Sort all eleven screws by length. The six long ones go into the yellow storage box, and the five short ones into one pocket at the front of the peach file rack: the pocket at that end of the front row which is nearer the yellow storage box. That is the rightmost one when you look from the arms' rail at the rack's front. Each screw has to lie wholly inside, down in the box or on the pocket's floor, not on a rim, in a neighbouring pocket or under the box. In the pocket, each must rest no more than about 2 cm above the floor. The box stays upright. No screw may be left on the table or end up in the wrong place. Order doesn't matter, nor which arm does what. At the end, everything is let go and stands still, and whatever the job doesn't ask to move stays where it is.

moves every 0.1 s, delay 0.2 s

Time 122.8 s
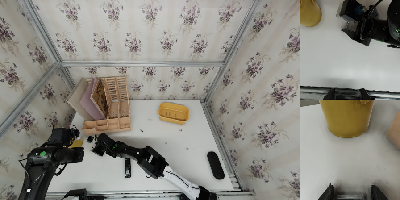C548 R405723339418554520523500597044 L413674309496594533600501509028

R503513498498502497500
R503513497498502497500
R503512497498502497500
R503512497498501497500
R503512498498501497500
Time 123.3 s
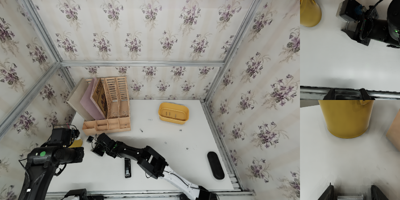C548 R405723339418553520524500597044 L413674309496594533600501509028

R504512498499500497500
R504512497499500496500
R504512498499500496500
R504511498499500496500
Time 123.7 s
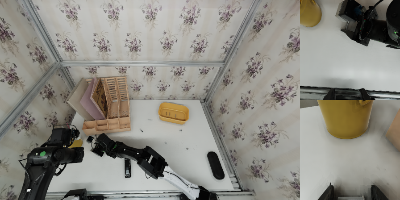C548 R405723339418553521525500597044 L413674309496594533600501509028

R504511498499500497500
R504511498499500497500
R504511498499500497500
R504510498499500497500
R504510498499500497500
R503510498499500497500
R503509498
R503508498
R503508499
R503508499
R503508498
R503508498
R503508498
R503508498
R503508498
R503508498
R503504499
R503500499
R503500498499500498495
R503500498499500498495
R503500499499500498494
R504500500499500498494
R504500500499500498494
R504500502499501498494
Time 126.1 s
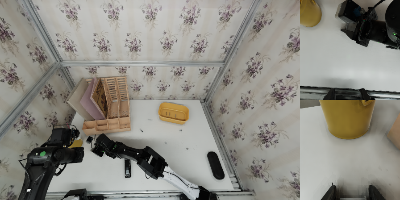C548 R405723339418553521524500597037 L413674309496594533600501509028

R504500502499501498494
R505500503499501497494
R505500503499501498494
R505500504499501498495
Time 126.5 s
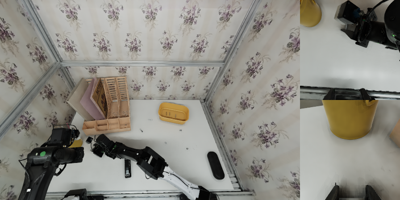C548 R404723338418553520524500597031 L413674309496594533600501509028

R505500504499501498495
R506495503499501498507
R508489501
R514477498
R519464497
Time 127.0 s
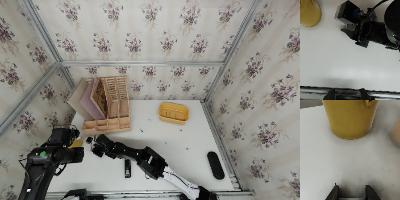C548 R405723338418553520524500597030 L413674309496594533600501509028

R513464498
R504465503501500504500
R495466506503500507500
R493465507503500508500
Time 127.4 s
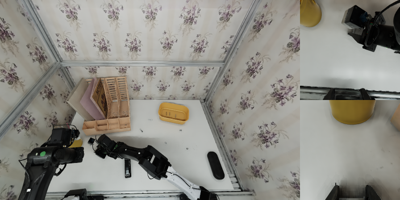C548 R411723335423562518524501597030 L413674309496594533600501509028

R493464508504500509500
R493464508504500509500
R493466507503500509500
R492467507504500509500
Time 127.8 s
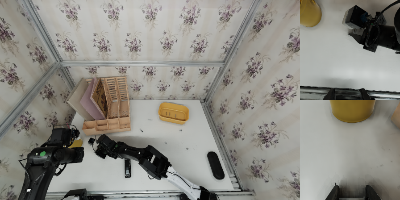C548 R412723335424562518524501597030 L413674309496594533600501509028

R490468507504500509500
R489469505504500509500
R489473503504499508500
R490478502503499507500
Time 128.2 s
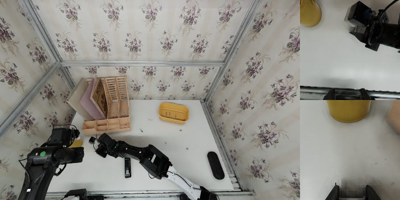C548 R413721336424562519525501597030 L413674309496594533600501509028

R492485501502499505500
R495492500501499503500
R496495499
R497497499
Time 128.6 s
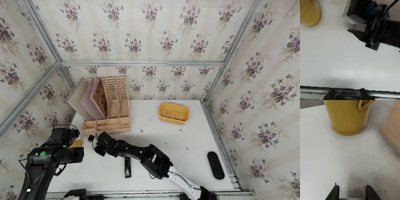C548 R411716337421557521525500597030 L413674309496594533600501509028

R498498499
R499501498
R500504498
R501504498
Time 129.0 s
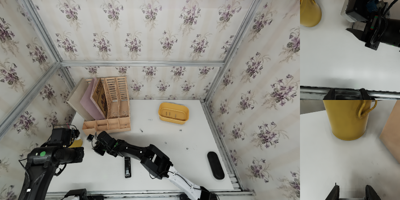C548 R410714338420556521525500597030 L413674309496594533600501509028

R501504499
R501504500
R501504500
R501504500
R501504499
R508500502499501499500
R515495504497502498500
R527493509495505497500
R537488515493508496500
R543487521492510496500
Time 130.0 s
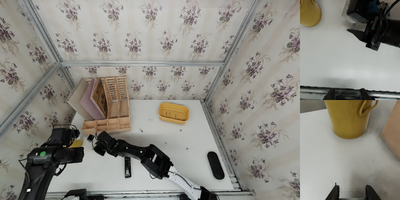C548 R411714337420557520525501597031 L413674309496594533600501509028

R545490523491510495500
R545496520490510494500
R546502517489510493500
R546504515489510493500
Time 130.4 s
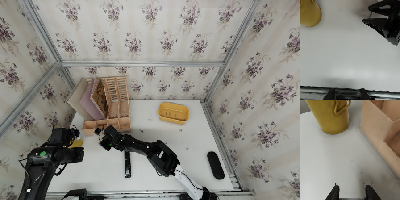C548 R423708344423560524534506594031 L413674309496594533600501509028

R546503514489510493500
R546501515490511494500
R546500515490511494500
R546501515490511494500
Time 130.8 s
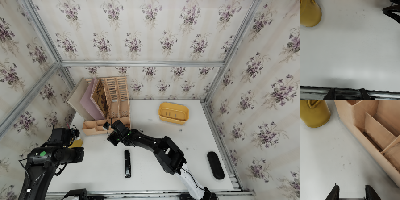C548 R435706351429565526544512589031 L413674309496594533600501509028

R546502515490511494500
R547504514490511493500
R548504513490512493500
R548504513490512493500
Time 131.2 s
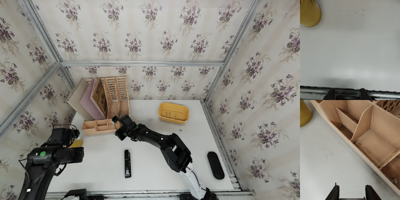C548 R448703358434569530554516583031 L413674309496594533600501509028

R548504513490512494500
R548505513490512494500
R549506513491512493500
R548506512491512493500
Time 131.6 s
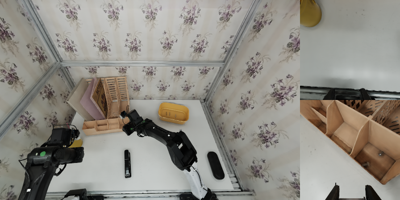C548 R460701365440573532564519574031 L413674309496594533600501509028

R548505512491513493500
R548504513492513494500
R548502514493513494500
R547499516494513494500
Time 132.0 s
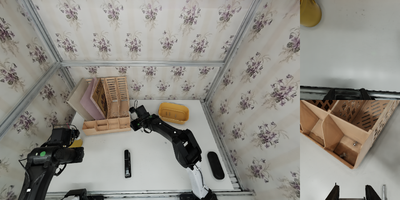C548 R473701371447578534573522565031 L413674309496594533600501509028

R547498516494514494500
R545496517495514494500
R545495517496514495500
R545495518496513495500
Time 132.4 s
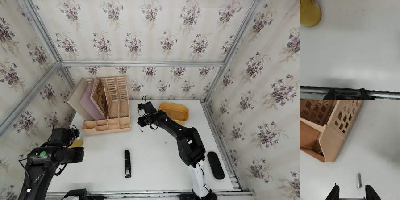C548 R486701377455582536581522554031 L413674309496594533600501509028

R546496518496513495500
R545497519496514495500
R545501518496514495500
R545507517495513495500
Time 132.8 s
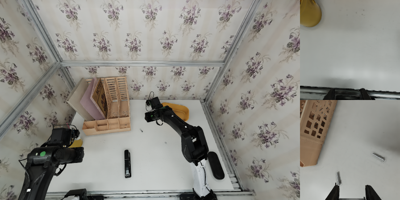C548 R499698385461583540588521542031 L413674309496594533600501509028

R545511517494513495500
R545516518493514495500
R544522518493514495500
R543528517492514495500
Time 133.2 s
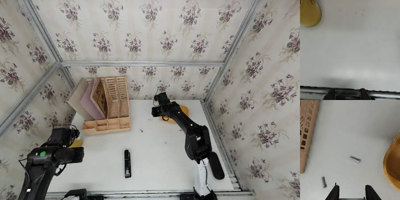C548 R511693392467583545593521531031 L413674309496594533600501509028

R543531516492513495500
R543531517493513495500
R543532516495513495500
R542534515496513495500
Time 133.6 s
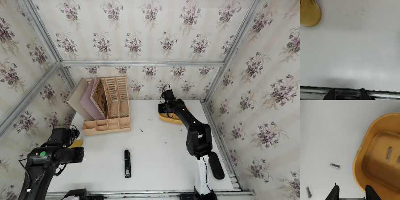C548 R523695400474585547596520518031 L413674309496594533600501509028

R541536516497513495500
R540540517498512495500
R538542516499512496500
R529536511499509496500
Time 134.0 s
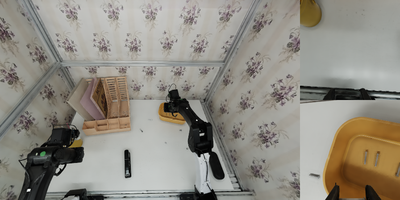C548 R535700405481585549598518506031 L413674309496594533600501509028

R524537507499508496500
R520538506499507496500
R518540504498506497500
R518541503497506497500
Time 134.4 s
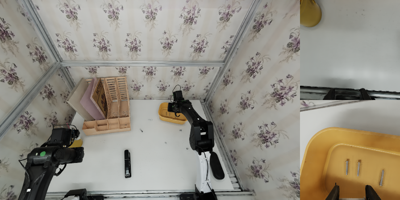C548 R544705410487584553599516498031 L413674309496594533600501509028

R515535500496505497500
R514533499496504497500
R512532497496503497500
R510534496496503497500
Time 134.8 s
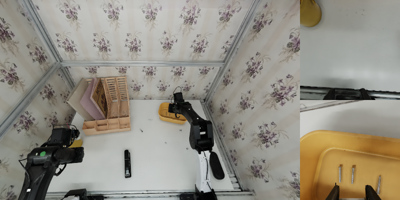C548 R546709412489583554599516496031 L413674309496594533600501509028

R511537495495503497500
R511537496495503497500
R512537496495503497500
R511533495495503497500
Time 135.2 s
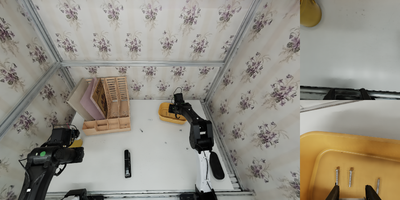C548 R547711413489583555599516495031 L413674309496594533600501509028

R509530494495503497514
R508528493495503497505
R508528493495503497500
R507528492495502497495
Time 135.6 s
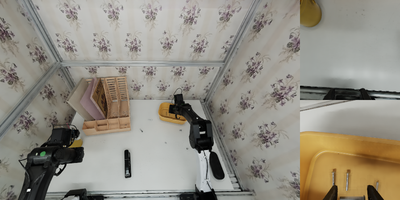C548 R548713413490582556599516494037 L413674309496594533600501509028

R507527492495502497500
R506524493495502498500
R505515496497501499500
R503505499
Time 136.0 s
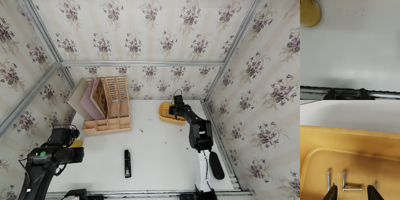C548 R549717412492584554599514493035 L413674309496594533600501509028

R502499500
R500497501
R499498500
R499498500
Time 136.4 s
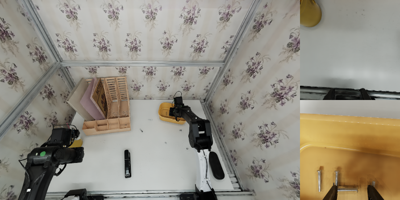C548 R550720411493585552599513492035 L413674309496594533600501509028

R499498500
R499497500
R499498500
R499498500
R499498500
R499498500
R499498500
R499498500
R499490500
R498482499
R490470497502500500500
R483459497504501499500
R473450496507501499500
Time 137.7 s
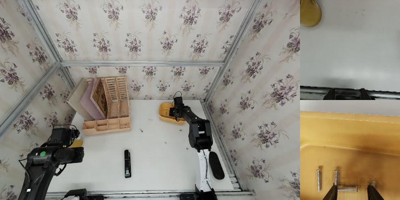C548 R550721411493586551599513491035 L413674309496594533600501509028

R465448494509500499500
R462454491509500498510
R464464488507502498510
R466473489506503497505
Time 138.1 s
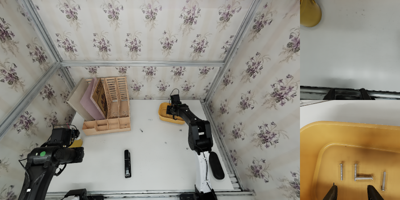C548 R542710409493583556599513493037 L413674309496594533600501509028

R466476489506503497500
R464478488505504496500
R464479487504504496500
R464482486503504495500
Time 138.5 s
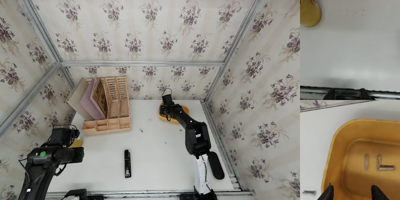C548 R529704405495580559599510495045 L413674309496594533600501509028

R464482487502504495500
R465489490501505495500
R467500490499505495500
R473523490495506494500
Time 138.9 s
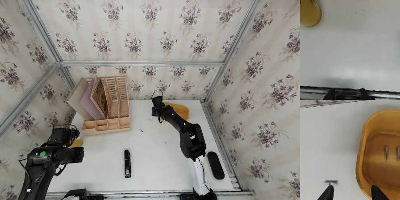C548 R515700400498579561600507495045 L413674309496594533600501509028

R480539489492506493500
R491535492493505494500
R496529495495504495500
R498521499497504497500
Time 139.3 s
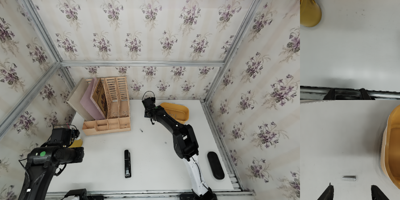C548 R505705397501581559600503493045 L413674309496594533600501509028

R496519501499503497500
R495520500498503497500
R496515499499502497500
R496512501
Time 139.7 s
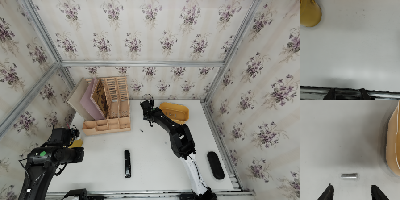C548 R504712396504583555600501491045 L413674309496594533600501509028

R498509502
R498511503
R498514504
R498515503
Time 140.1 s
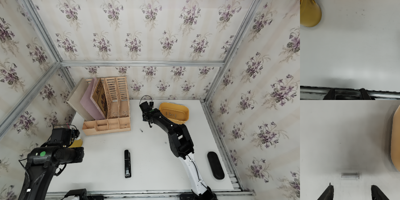C548 R503714396505584554600500490045 L413674309496594533600501509028

R498515503500501498500
R499512503
R499510502
R499507502
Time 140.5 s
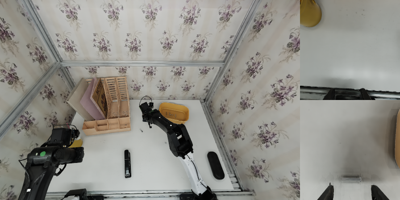C548 R503717397505584554600500490045 L413674309496594533600501509028

R499505502
R499505502
R499505502
R499504502
R498501501
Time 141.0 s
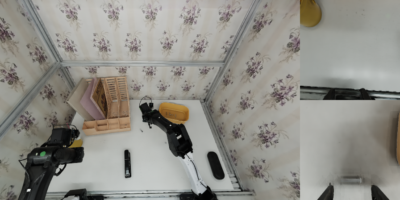C548 R503719397506584554600499490045 L413674309496594533600501509028

R498498501
R499497501
hold
hold
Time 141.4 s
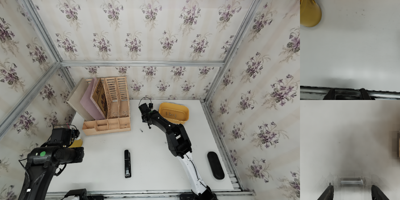C548 R503719397507584555599498490045 L413674309496594533600501509028

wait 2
R501506501
R502512503499498500500
R502515504
R501515505
R500512503
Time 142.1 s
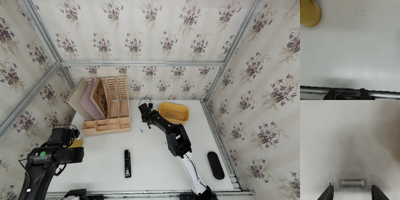C548 R503720397507583555599498490045 L413674309496594533600501509028

R500509502
R500506502
R501506501
R501506500499498500495
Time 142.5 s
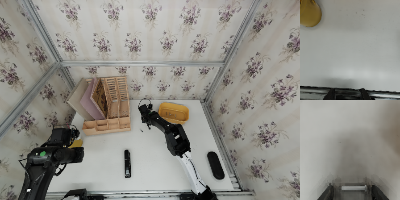C548 R502723398507583555599498490045 L413674309496594533600501509028

R502507500499498500495
R502507499499498500494
R502507499499498500494
R502507498498498500494
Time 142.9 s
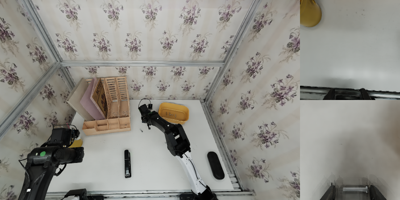C548 R502723398507583556599499490039 L413674309496594533600501509028

R502505499498499500494
R503504498498500500494
R503504498498500499494
R502504497498500499494
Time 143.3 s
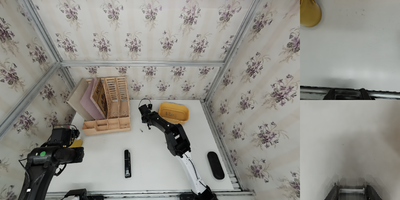C548 R502724399505583556600499491031 L413674309496594533600501509028

R501504497498500499495
R501504497498500499495
R501498496498500499507
R501493495
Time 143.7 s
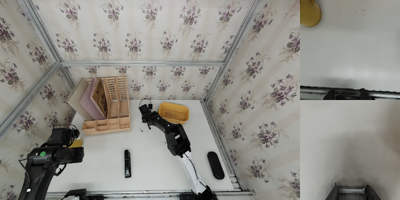C548 R502724399505583556600499491031 L413674309496594533600501509028

R501480491
R499466488
R500467488
R499468492
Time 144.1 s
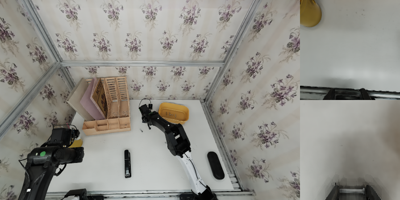C548 R502724398506583555600499491031 L413674309496594533600501509028

R496469499504500502500
R494469502505500503500
R494469503505500503500
R494469503505500504500
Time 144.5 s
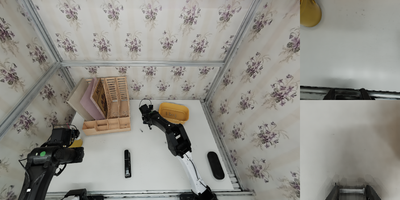C548 R505723395509586550600495492031 L413674309496594533600501509028

R493471504506500504500
R493477505505500503500
R494488503503501502500
R496499502
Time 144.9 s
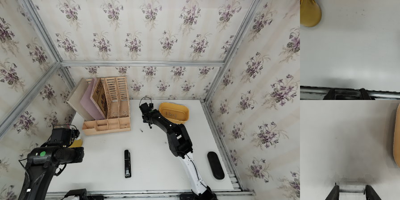C548 R504717395507585552600497492031 L413674309496594533600501509028

R498503502
R500504502
R501504502
R502506501
